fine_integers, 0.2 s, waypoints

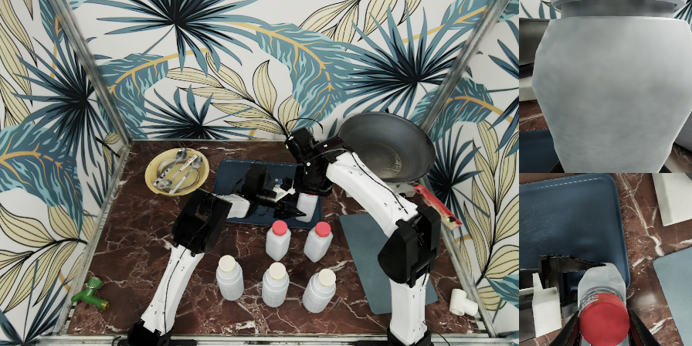R 398 -105 170, 31 -10 -95, -23 -97 2, 40. L 407 -96 57, -22 -97 -9, -98 22 1, 48. Camera -97 51 884, 61 -1 -79, 0 -100 1
39804,-10455,16986,30194,-3535,5014,4020,40663,-9644,5690,11123,-13728,9948,4793

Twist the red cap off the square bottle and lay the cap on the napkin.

39996,-10100,17098,30906,550,5158,0,40681,-9652,5686,11146,-13785,10048,424
